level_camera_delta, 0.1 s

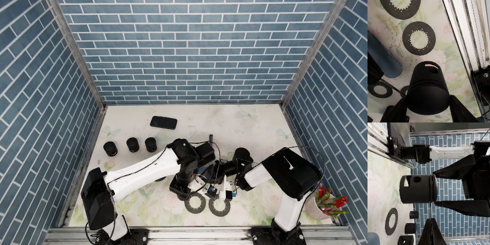R 63 737 316, -94 0 -34, 0 -100 1, 2. L -1 715 274, -1 100 -1, -44 -1 -90, 56. Camera 889, 0 77 64, 100 0 0

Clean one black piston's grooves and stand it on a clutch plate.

R501500499500499500498 L500500501500442500459
